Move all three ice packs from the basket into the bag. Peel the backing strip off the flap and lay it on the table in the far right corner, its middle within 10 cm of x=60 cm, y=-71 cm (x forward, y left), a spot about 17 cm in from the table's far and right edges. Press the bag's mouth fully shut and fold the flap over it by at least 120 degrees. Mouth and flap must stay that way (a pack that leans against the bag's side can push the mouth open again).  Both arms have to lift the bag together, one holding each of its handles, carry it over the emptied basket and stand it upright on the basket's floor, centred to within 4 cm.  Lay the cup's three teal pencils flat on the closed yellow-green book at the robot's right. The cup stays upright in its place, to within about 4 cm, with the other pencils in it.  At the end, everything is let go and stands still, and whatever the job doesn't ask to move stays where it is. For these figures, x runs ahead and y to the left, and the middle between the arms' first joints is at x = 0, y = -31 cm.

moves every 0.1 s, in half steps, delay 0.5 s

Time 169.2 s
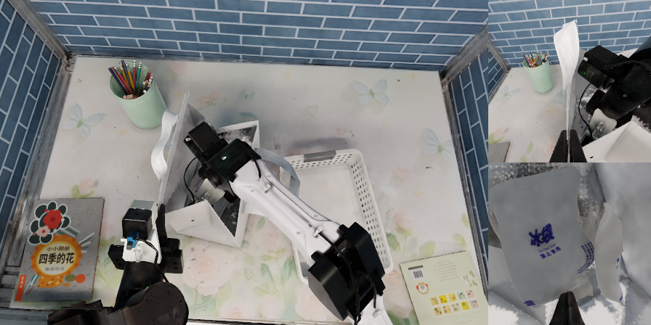C570 R486689302487598514424481563000 L465632276503534594600507495003

R504450506506514498500
R500440508506518500500
R498436508508520502500
R500454504504516502500
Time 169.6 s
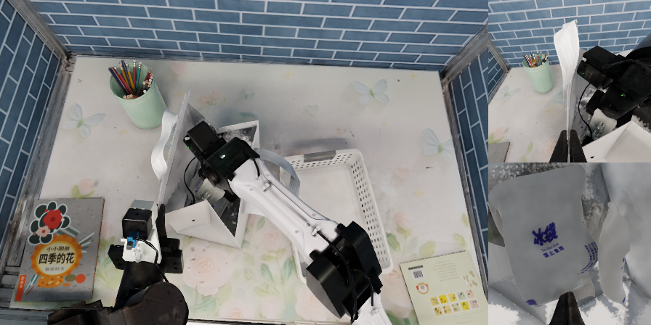C570 R486689302488598513424483562000 L465632276503534594600507495003

R502474500502510500500
R502482498502506500500
R500484498
R500484498
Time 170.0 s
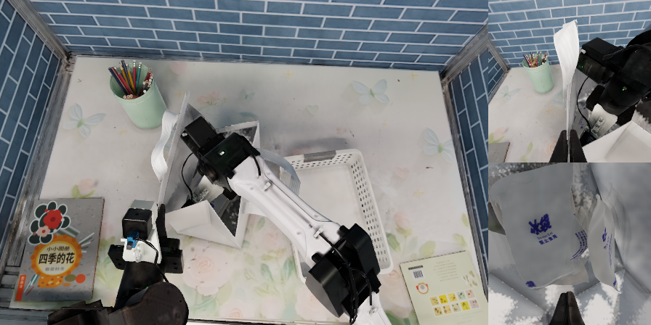C570 R486684304490598516426482565000 L465632276502534594600507495003

R500484498
R502484498
R502486500
R502488502
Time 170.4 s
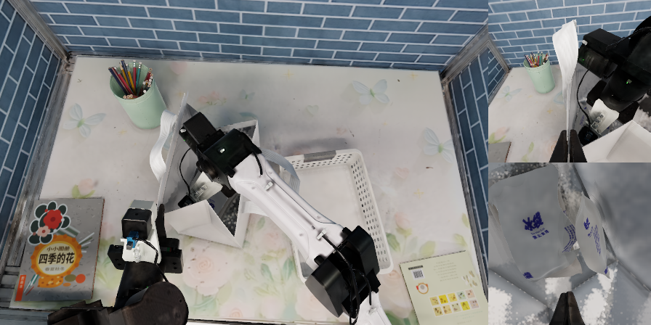C570 R486682304490598516429481567000 L464632276502534594600508495003

R500490500
R498490500
R498492502
R498492502
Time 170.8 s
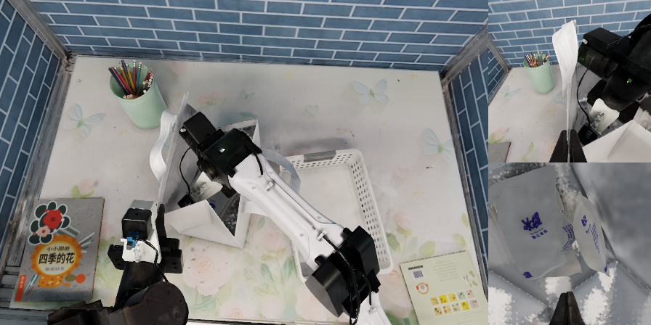C570 R486681304490598517430481569000 L464632276502534594600507495003

R498492502
R496492500
R498492502
R498492502
R498492502
R498492500
R498494500
R498494502
R498494502
R498494502
R498494502
R498494502
R497488510508494506500 L502500500500502498498
R497484520515488511500 L502500500500506498498
R495480524519484513500 L504500500498508500498
R488482529523478513500 L500502500500508502498
R482486533527478511500 L496502500500506504498
R480494533526478507500 L496504500500508504498
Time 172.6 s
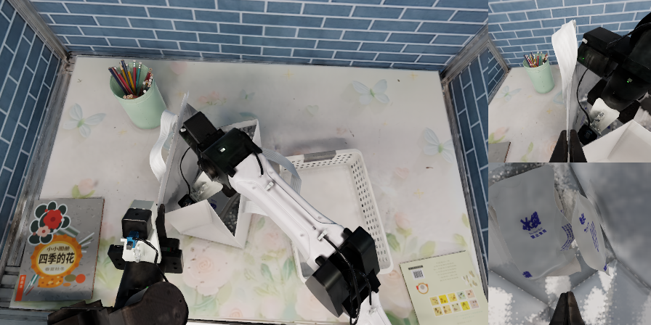C570 R487681304491598517430482569000 L465632276502534594600507495003

R480498533528480503500 L498504500500508504498
R480494533530480500500 L500504500500510506498
R486490531532482496500 L500504498500508506498
R488484533532484492500 L500504498498506506498
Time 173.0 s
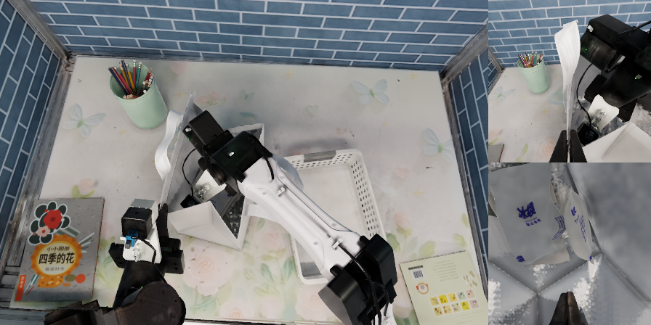C570 R486675306484595525427471562000 L466631276507534594600504491003

R486482529531486488500 L500504498498504504498
R485482525531488484500 L500506498
R491476521531490484500 L500506498
R495466518533494486500 L500506498
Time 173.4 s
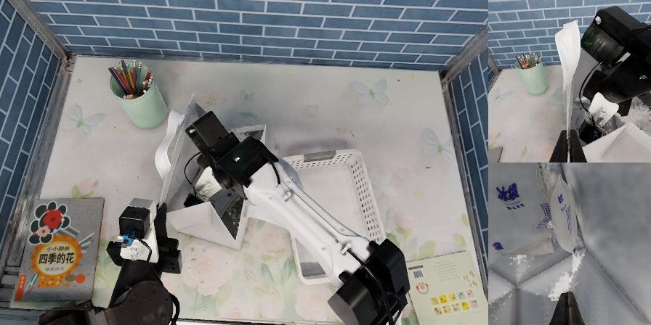C570 R485673310480591536422463551000 L466631277509533594599504489003

R499452514526496493500 L498506498
R499444510518498497500 L500506498
R496444504502498502500 L500506498
R496444500490498507500 L500506498
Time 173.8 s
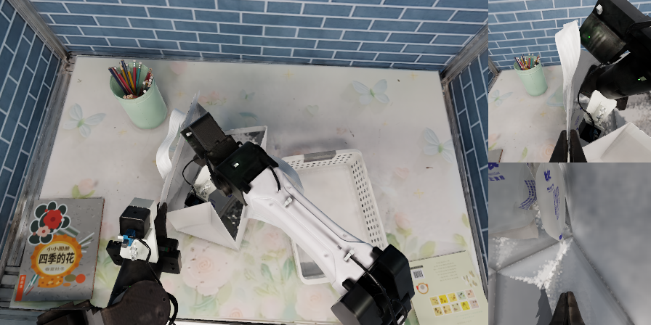C570 R484669314481586547417460540000 L466631277510533594599505487003

R496458492478494509500 L500504498
R493494482470490510500 L500504498
R497530482462488508500 L500504498
R493556482456488506500 L500506500
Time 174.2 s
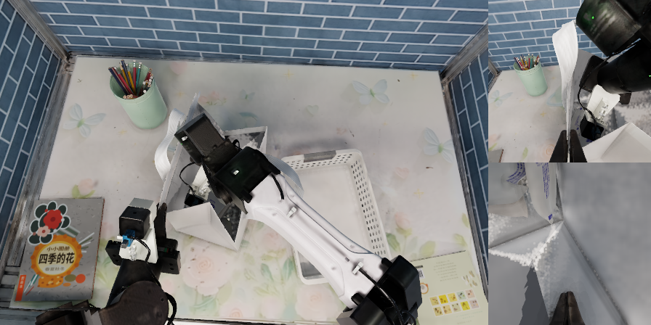C570 R484660315483581556416458533000 L466631277511533594599505487003

R487556479456486508500 L500506500
R485544475458484510500 L500504500
R495526472468488510500
R501510476476490509500
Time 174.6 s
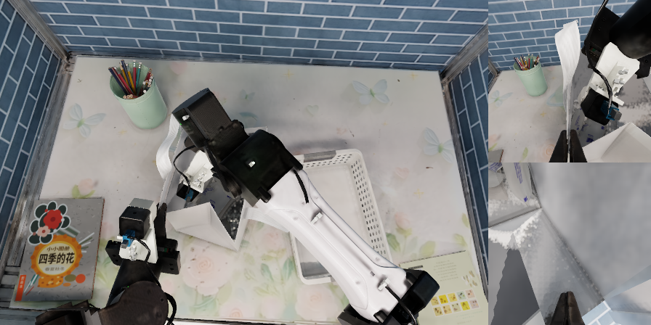C570 R483641314473578556419450531000 L466631277511533594599505487003

R509506479486496507500
R515482485496502508500
R522460491505508510500
R522442503513512513500
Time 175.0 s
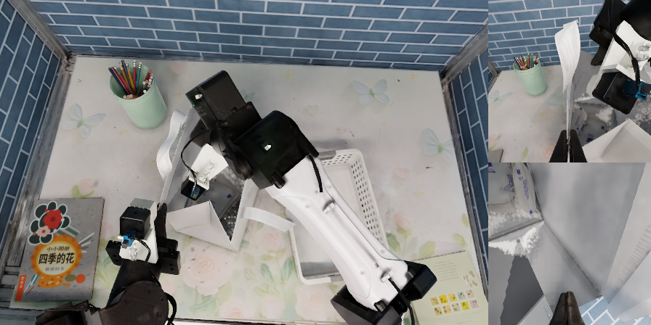C570 R483638312464583544421448533000 L466631276511534593599506486003

R527438515513518517500
R531444524513522517500
R530456532509514528507
R526464537506504536507
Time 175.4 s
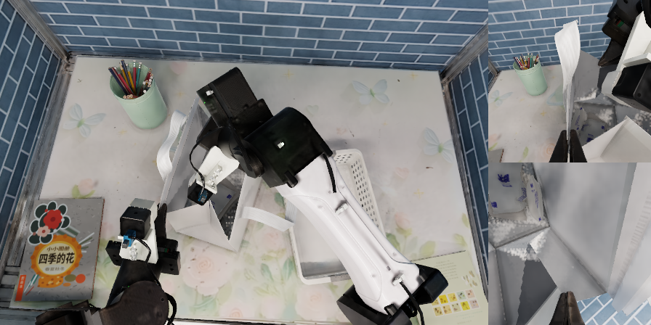C570 R486637308463584538421449535000 L466631276511534593599506486003

R520474543506492544510
R509472552511484552507
R501480558515476555509
R497482562521472557506
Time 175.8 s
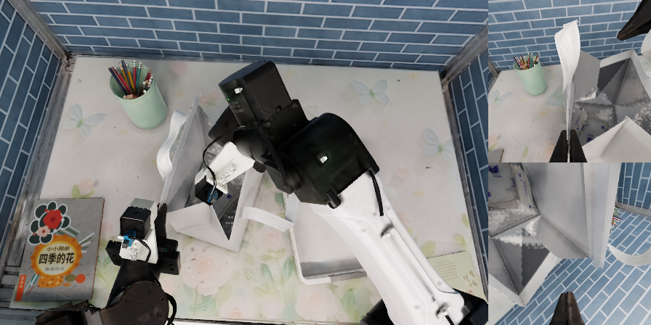C570 R492623308459577548429440536000 L466631276511534593599506486003

R500486566525468557510
R504486566527468557507
R507488562531464558509
R511492553531462556506
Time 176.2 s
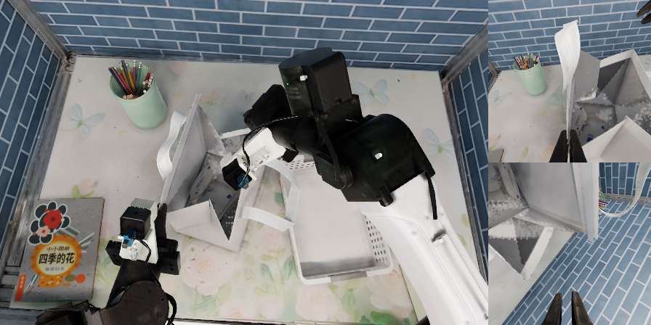C570 R502619313447568551441428536011 L466631276511534593599506486003

R514500541529460557509
R516506533529456555507
R511528519523454549506
R507550512516452539500
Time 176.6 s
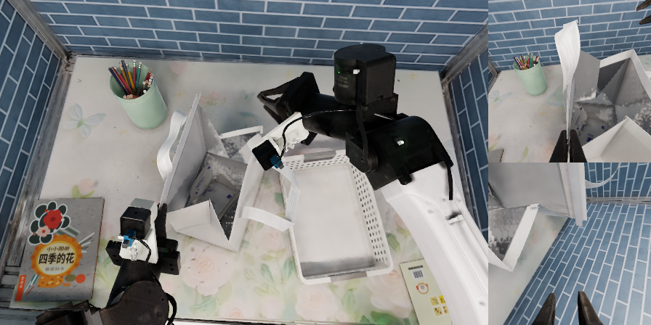C570 R507621323429550550459413528023 L466631276511534593599506486003

R500558502512456529500
R498554494509462522500
R497548488507468518500
R499548488505472512500
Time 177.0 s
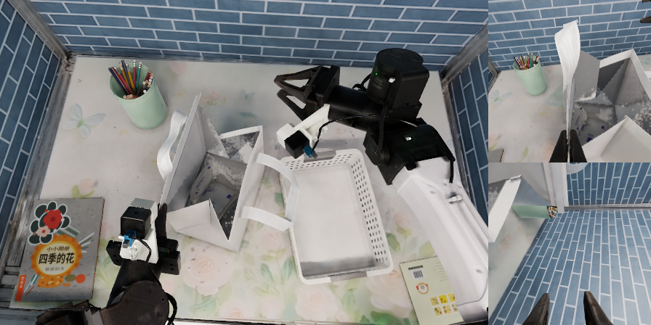C570 R514621329414523545480403512034 L466631276511534593599506486003

R502554492501476510500
R504560496496480506500
R504566498494482506500
R504568498492484504500
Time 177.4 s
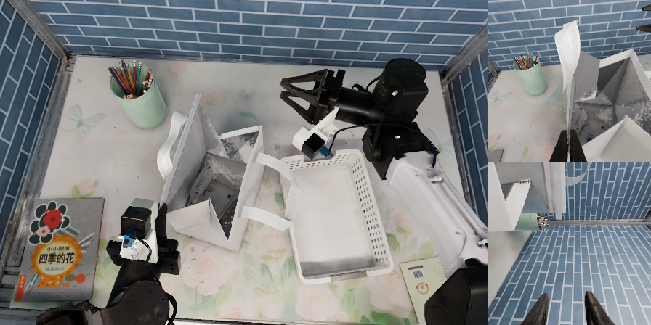C570 R515625330405507531493400503035 L466631276511534593599506486003

R504566500492486504500
R504562502490488503500
R502556504490492501500
R502554506488494501500
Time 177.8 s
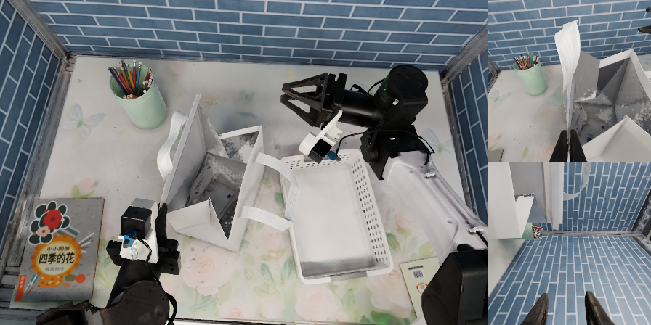C570 R516626328402501521498400497035 L466631276511534593599506486003

R502554508488496501500
R501556510488498501500
R501552510488498499500
R500536506492500498500
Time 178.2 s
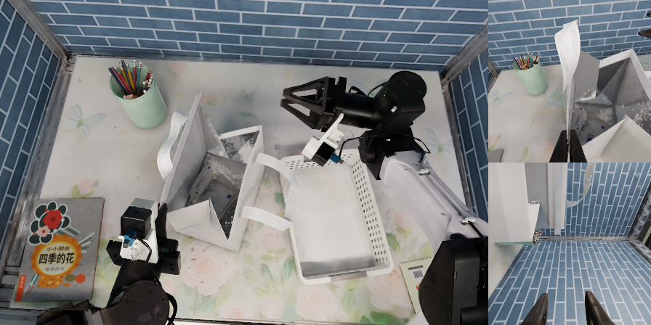C570 R516627327401499516501400495035 L466631276511534593599506486003

R502512502
hold
hold
hold
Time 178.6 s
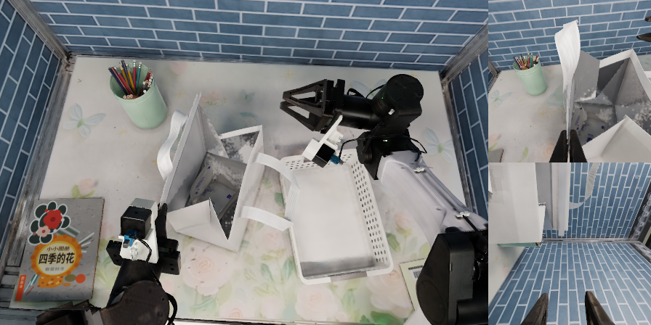C570 R516631327401499515501400497035 L466631276511534593599506486003

hold
L514504495502506508498
L528506491505514516498
R500496498 L539508488505516522498
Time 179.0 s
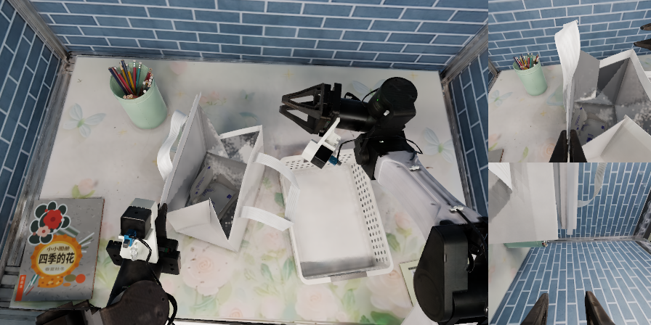C570 R516634328401499515501400500035 L466631277511534593599506486003

R500496500 L545508486507516524498
R474494497500504500500 L549512483505512524498
R454494496500506502500 L543512484505508522498
R456492496500506502500 L531508488503506518498
R450488497502508502500 L523508489503504514498
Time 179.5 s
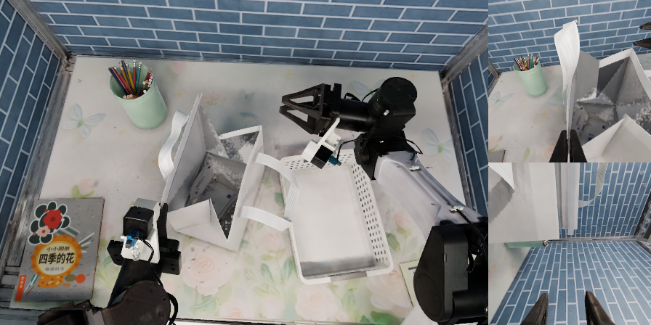C570 R516635328401500515500400500035 L467632276511534594598509485003

R458482502504510502500 L519508489503504512498
R464480504504512502500 L519508489503504514498
R466480502504512502500 L518508491503502512498
R474478501506510502500 L516506491501502510498
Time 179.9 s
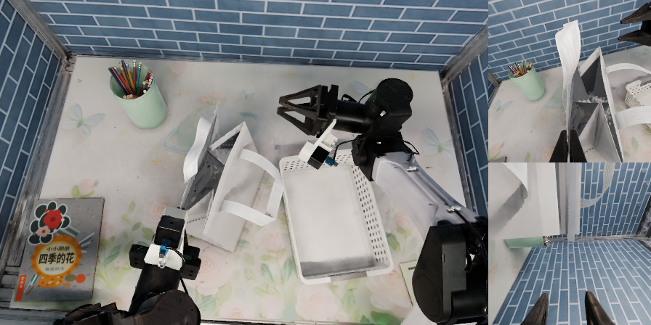C570 R514636327401500515500400502035 L474633275512532594596519481003

R484476501506508502500 L514506491501502510498
R492472502506506502500 L514508491503502510498
R496474500506506502500 L515510489503502512498
R496474498506504502500 L519510489503502512498
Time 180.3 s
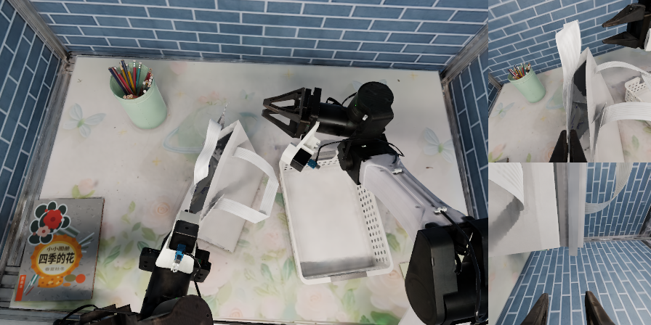C570 R507637327402500518500400503035 L477634274511532594595524481003

R496472496508502502500 L519508489501504510498
R496472496508502502500 L515508489500504506498
R496474494506502502500 L513506489498506504498
R498478496 L512506491498506502498
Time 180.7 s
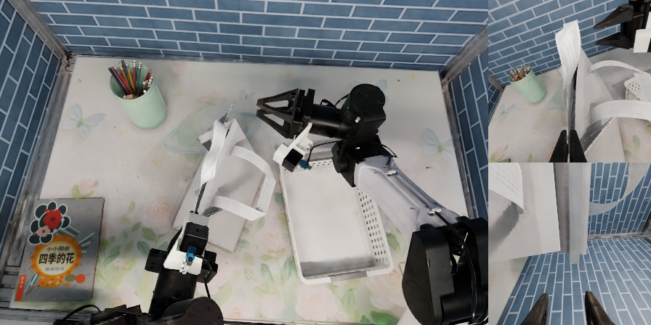C570 R505638327402501520500400503035 L478634274510531595594528481003

R498488498 L512506491498506502498
L512506491498506502498
R500504502 L512506491498506500498
L512506491498506500498
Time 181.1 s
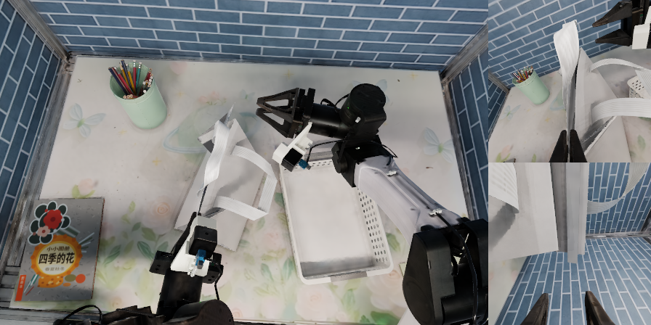C570 R505637327402500521500400502035 L480635274507530595593532483003

L510504493
L508504494
L508504496
L506504496
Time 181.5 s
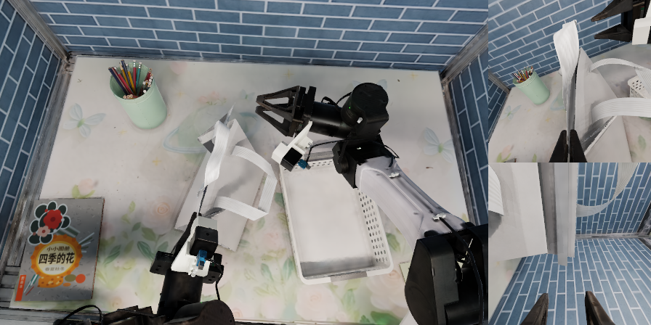C570 R504634327402500522500400500035 L480635273507530595593533483003

L506504498
L504504498
L504504498
L504504498
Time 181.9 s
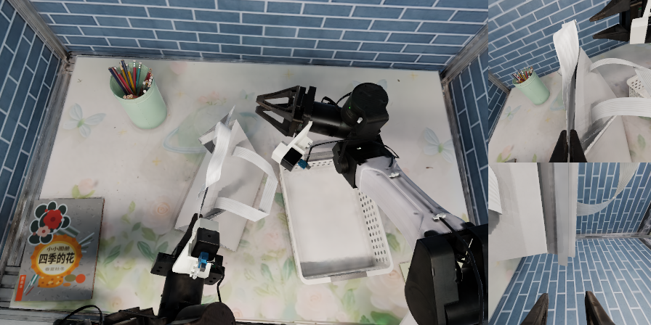C570 R504634327402500522500400500035 L480635273507529595593533483003

L502504498
L502504500
L502504500
L502504500
L502504500
hold
L500504500
L500504500
L500504500
L500504500
hold
R482504505
